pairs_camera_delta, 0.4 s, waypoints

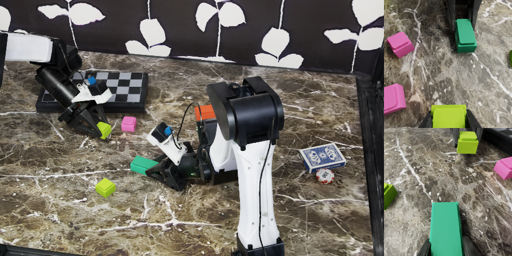R -88 92 1273, -83 8 55, 40 -61 69, 31. L -219 1 1325, 68 72 16, -45 58 -68, 30. Camera 937, 0 -74 -67

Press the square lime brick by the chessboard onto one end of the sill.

R: position x=+1 y=+4 z=+2 rotation rx=-1.3 ry=+0.7 rz=+0.0 grip=-31 | L: position x=+48 y=+16 z=-56 rotation rx=+2.5 ry=-1.2 rz=-2.5 grip=-30
